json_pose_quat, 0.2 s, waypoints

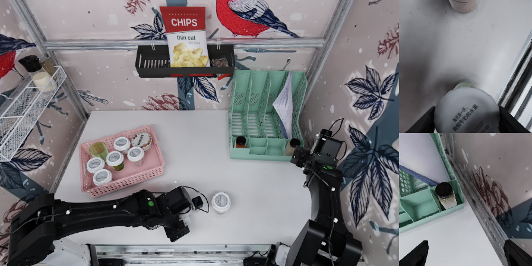R 331 -471 187, 66 -34 -67, -45 -89 0, 85. L 138 11 68, 15 -30 -94, -91 -43 0, 69. Camera -124 -59 875, 64 0 -76, 0 -100 -1
{"right": {"position": [0.331, -0.471, 0.187], "rotation": [0.095, 0.889, -0.212, 0.395], "gripper": 0.085}, "left": {"position": [0.138, 0.011, 0.068], "rotation": [0.090, 0.831, -0.529, 0.146], "gripper": 0.069}}

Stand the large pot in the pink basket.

{"right": {"position": [0.331, -0.470, 0.186], "rotation": [0.099, 0.888, -0.219, 0.393]}, "left": {"rotation": [0.091, 0.833, -0.526, 0.145], "gripper": 0.062}}
